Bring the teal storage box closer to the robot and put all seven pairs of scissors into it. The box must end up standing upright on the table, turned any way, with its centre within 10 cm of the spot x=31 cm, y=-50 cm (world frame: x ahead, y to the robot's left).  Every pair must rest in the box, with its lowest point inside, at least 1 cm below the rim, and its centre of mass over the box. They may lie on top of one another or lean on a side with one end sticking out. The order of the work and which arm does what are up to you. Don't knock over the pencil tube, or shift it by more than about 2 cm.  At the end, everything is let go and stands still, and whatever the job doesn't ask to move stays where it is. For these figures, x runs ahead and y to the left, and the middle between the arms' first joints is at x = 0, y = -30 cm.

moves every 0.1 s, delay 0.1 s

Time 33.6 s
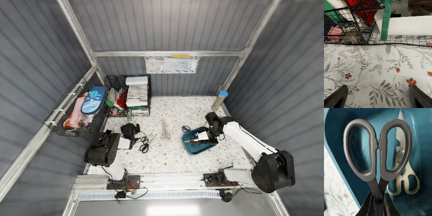C551 R574680318488599498491501600016 L432693360470547583595519524091

R494488499504499505490
R494488499504499505490
R494488499503500505490
R495490498503500504490
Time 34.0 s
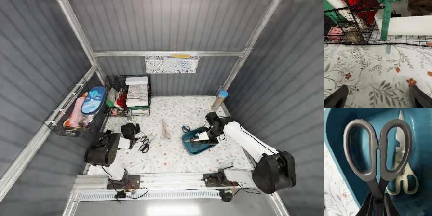C551 R573678318486599501490498600016 L432693360470547583595519524091

R497493498
R499496499
R500498499
hold
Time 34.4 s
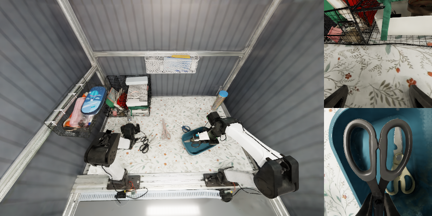C551 R572677317484599502490497599016 L432693360470547583595519524091

hold
hold
R500499502
R500499502
